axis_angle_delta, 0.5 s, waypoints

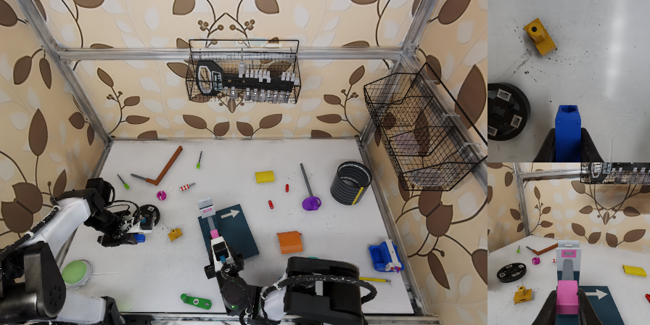R 200 18 175, 93 36 3, 36 -93 1, 19. L 237 287 88, 3 -31 -95, -100 -5 -1, 20. Camera -112 -78 901, 63 3 -78, 2 -100 -2

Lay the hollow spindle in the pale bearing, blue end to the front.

right position: 0.0 0.0 0.0; rotation: 0.99 -0.16 0.00 0.1; gripper: 0.0
left position: 9.7 -14.3 10.0; rotation: 0.15 0.02 0.99 12.5; gripper: 0.0
